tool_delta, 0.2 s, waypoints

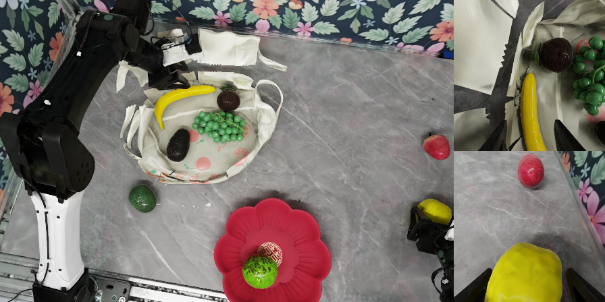R 476 700 49, 19 62 77, 97 0 -23, 83. L -114 637 386, 57 82 8, 14 0 -99, 49. Camera 732, -1 96 29, 100 1 0

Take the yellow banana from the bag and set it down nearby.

R518498467499499500501 L491498527500500500499
